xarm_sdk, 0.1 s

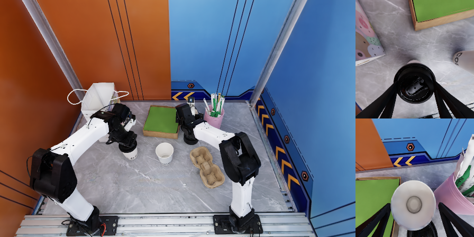R 496 -124 149, 84 -14 -53, -16 -99 1, 93. L 338 194 131, 23 -8 -97, -34 -94 -1, 68. Camera -137 -47 858, 65 -1 -76, -1 -100 0
right.set_servo_cartesian([496.1, -124.1, 148.5, 179.1, -58.2, -8.3])
right.set_gripper_position(843)
left.set_servo_cartesian([338.4, 194.3, 131.2, -179.6, -13.9, -20.1])
left.set_gripper_position(620)

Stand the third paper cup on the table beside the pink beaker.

right.set_servo_cartesian([508.8, -122.8, 145.2, 177.8, -57.2, -5.7])
right.set_gripper_position(848)
left.set_servo_cartesian([337.3, 194.4, 144.8, -179.5, -13.8, -20.1])
left.set_gripper_position(565)
